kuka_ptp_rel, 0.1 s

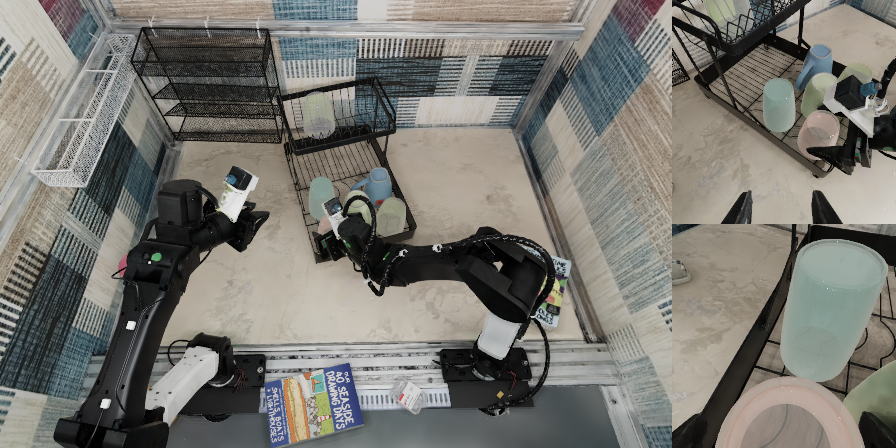R joints 54 102 49 24 19 8, 326 45 99, 74 48 -47, 54 -84 1, 89. L joints -10 49 60 -45 23 16, 255 191 288, 67 -52 -53, -62 -79 0, 36. Camera -156 28 920, 51 0 -86, -2 -100 -2

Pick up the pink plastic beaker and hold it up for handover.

R: PTP_REL {A1 0.36, A2 -1.73, A3 -0.56, A4 -1.48, A5 0.31, A6 0.18}
R: GRIP(88.9)
L: PTP_REL {A1 4.46, A2 -0.24, A3 -0.66, A4 -1.06, A5 2.96, A6 2.37}
L: GRIP(36.4)
